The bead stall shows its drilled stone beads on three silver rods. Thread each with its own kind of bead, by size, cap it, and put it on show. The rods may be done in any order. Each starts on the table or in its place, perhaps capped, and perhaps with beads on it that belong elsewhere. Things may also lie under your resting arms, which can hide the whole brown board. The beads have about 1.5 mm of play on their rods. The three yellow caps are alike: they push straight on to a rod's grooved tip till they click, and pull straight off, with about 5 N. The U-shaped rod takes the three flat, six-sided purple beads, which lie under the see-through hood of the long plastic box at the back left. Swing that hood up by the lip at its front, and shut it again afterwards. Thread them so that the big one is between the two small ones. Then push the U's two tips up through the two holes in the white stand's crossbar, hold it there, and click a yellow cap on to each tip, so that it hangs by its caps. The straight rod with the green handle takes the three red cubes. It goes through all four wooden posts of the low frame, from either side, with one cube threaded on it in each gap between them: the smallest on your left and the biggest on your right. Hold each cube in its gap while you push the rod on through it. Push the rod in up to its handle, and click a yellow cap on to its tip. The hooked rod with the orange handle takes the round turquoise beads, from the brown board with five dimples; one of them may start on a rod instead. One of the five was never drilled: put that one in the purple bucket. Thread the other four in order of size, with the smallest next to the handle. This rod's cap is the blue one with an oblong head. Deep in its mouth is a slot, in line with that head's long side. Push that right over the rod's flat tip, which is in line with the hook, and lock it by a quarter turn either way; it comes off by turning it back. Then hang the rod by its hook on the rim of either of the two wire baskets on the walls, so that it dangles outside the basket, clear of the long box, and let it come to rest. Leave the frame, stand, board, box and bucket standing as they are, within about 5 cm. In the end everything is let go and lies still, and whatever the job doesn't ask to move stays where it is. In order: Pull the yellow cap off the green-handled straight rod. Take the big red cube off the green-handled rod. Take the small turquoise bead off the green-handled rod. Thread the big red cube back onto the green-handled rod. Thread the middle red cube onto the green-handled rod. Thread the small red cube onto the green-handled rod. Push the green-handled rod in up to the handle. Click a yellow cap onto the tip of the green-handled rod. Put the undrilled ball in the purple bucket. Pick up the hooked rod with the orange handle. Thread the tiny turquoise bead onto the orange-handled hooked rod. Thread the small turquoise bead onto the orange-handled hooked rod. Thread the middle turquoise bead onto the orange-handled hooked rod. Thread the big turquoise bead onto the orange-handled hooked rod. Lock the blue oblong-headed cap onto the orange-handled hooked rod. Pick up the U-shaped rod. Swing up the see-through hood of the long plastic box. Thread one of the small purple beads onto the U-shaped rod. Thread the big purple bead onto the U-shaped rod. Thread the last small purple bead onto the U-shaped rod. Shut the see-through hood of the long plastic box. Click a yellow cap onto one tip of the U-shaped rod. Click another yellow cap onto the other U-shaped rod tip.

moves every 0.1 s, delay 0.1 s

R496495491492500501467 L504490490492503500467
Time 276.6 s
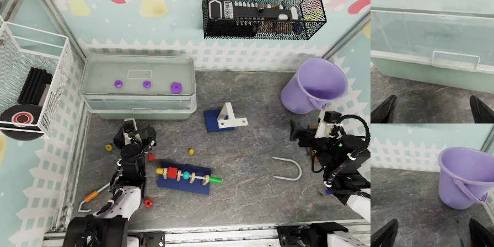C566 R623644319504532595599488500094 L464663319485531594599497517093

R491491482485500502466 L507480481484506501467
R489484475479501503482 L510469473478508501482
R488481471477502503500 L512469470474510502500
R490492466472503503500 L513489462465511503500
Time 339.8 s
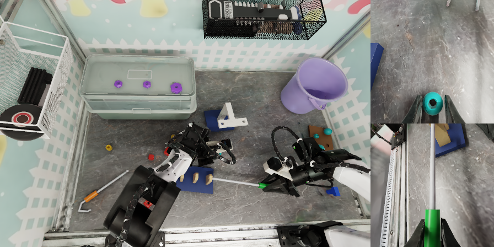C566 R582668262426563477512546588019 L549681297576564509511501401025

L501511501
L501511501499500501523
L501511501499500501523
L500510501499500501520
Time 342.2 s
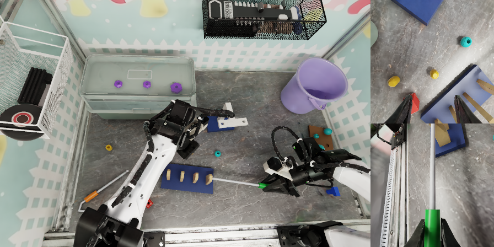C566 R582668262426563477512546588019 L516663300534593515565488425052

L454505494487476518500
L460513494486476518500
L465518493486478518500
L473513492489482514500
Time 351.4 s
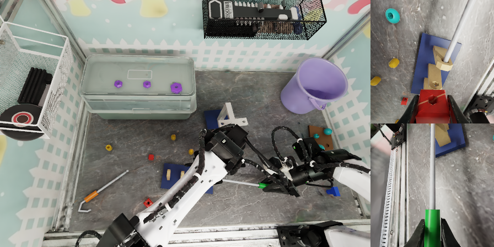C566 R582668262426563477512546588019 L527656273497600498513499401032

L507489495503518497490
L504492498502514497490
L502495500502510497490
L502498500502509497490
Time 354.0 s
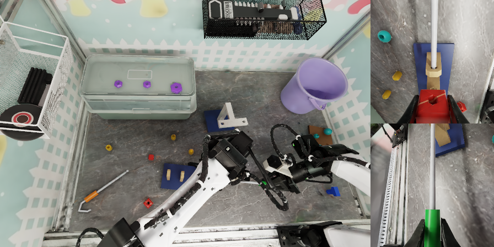C566 R582668264427563474508546588018 L529657271499600501489501401032

R502499499
R502499499
hold
hold
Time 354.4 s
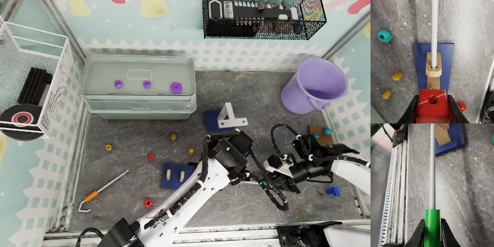C566 R583668264427563474509546588018 L529657271500600501489501401032

hold
R497500499
R494500499
R493500499
R491500500
R489500501
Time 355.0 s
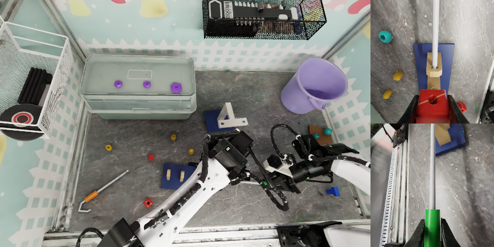C566 R582668264427563473509547588018 L529657271500600501489501401032

R491500501
R493500501
R496500501
R496500501
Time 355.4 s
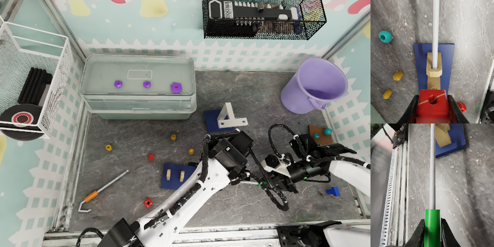C566 R581668264427563473509547588018 L529657271500600501489501401032

R497500501
R497500501
R497500500
R498500500
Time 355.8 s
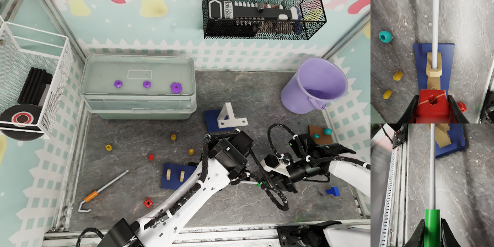C566 R580668264427563473509547588018 L529657271500600501489501401032

hold
hold
hold
hold
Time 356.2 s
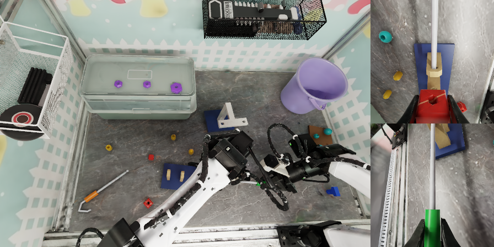C566 R580668264427563474509547588018 L529657271500600501489501401032

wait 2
L500510500
L500517500500499499490
L500522499
L499523499
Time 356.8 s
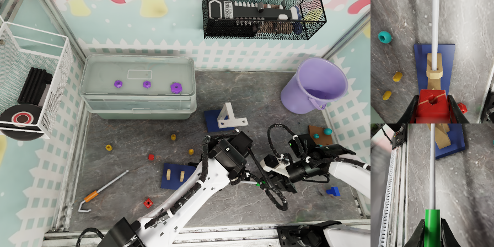C566 R580668264427563474509547588018 L530658272500600501489501401032

L502519501
L503516502
L502513501
L501513501
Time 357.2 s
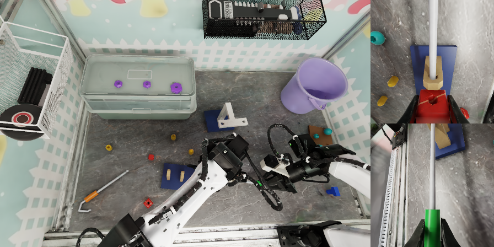C566 R580668264427563474509547588018 L529663271499600501489501401032

L500514500
L500515500
L500517499
L500517499
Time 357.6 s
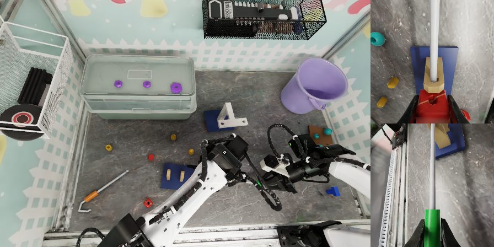C566 R580669264427563474509547588019 L529664271500600502489502401032

L499517499
L499516499
L499516499
L499516499
L499516499
L499516499
L499516499
R497499500 L499517499
R494499500 L499516499
R493499501 L499516499
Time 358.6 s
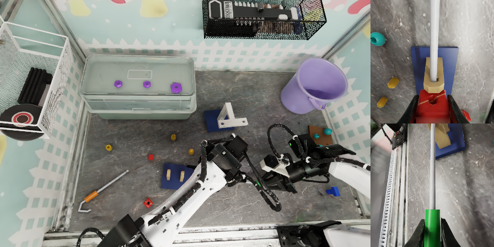C566 R580668264427563474509547588019 L529664271501600502489502401032

R490500502 L499516499
R488500504 L500516499
R487501504 L500516499
R488501505 L501516499
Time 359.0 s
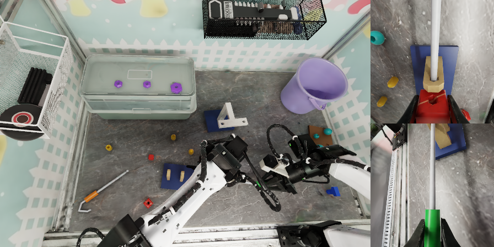C566 R579668264427563474511548587019 L529664271499600502489502401032

R489502505503498501490 L502516499
R490502505503498501490 L503516498
R491502506503498501490 L504516498
R491502506504498502490 L504516498498499498490
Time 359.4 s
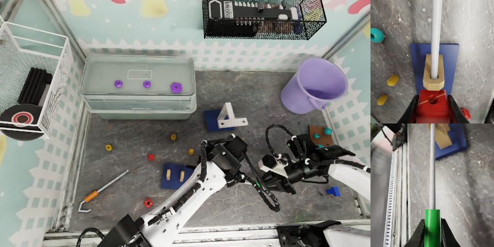C566 R578668263427563473511549586018 L528664271498600503489502401032

R491501506504498502490 L504516498498499498490
R491501506504498502490 L504516498498499498490
R491502506504498502490 L504516498498499498490
R496502506504498502490 L503516499498499498490
R500501506504499502490 L502516499498499498490
R503502505504499502490 L501510499498499498490
R507502504504498502490 L501503498497499498490
R505502503503498502490 L502503497
R504501502502498501490 L502498498
R501501502 L502494499
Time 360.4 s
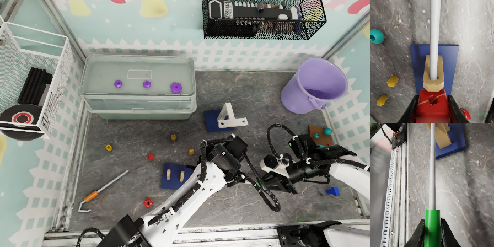C566 R580668264427564474510547588018 L528664271499600502489502401032

R501501502 L501491499
R501501502 L500493498
R501501502 L498494497
L498494497
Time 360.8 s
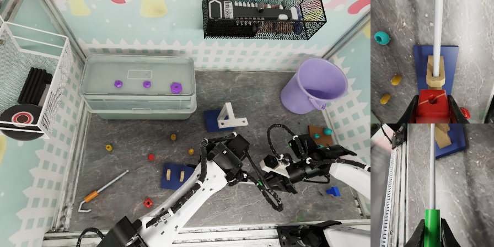C566 R580668264427564474510547588018 L529662272500600503489503401032

L499492497
L499491498
L498493497
L498496497
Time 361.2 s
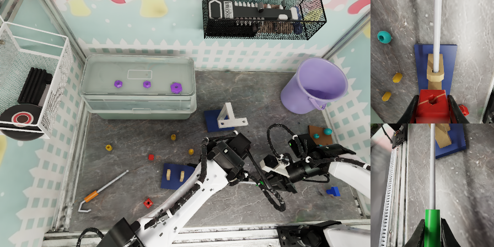C566 R580668264427563474509547588018 L529659272500600503489503401032

L498499497
L498500497
L499500498
hold
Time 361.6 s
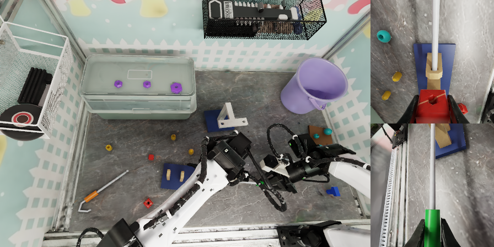C566 R580668264427563474509547588018 L529659271500600502489502401032

hold
hold
hold
hold
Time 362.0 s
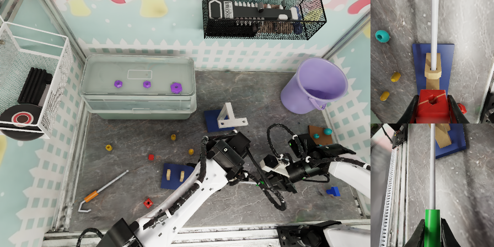C566 R580668264427563473509547588018 L529659271501600501490501401032

hold
L501508500
L502514500
L502519500
L503517500
L504516501
